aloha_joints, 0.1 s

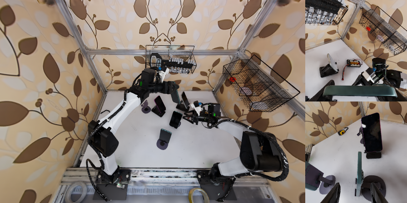R joints -2 90 47 -4 -63 -22, 344 -160 155, 33 89 -31, 83 -43 -35, 44. L joints -31 107 107 -21 36 -23, 414 -52 366, 36 -89 -27, -71 -45 54, 71. Camera -58 64 798, 64 1 -77, 1 -100 0
[-0.542, 1.860, 1.864, -0.363, 0.625, -0.396, 0.76, -0.031, 1.575, 0.828, -0.066, -1.102, -0.379, 0.47]

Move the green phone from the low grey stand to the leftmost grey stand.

[-0.542, 1.860, 1.864, -0.363, 0.625, -0.396, 0.60, 0.020, 1.610, 0.808, 0.037, -1.029, -0.306, 0.48]
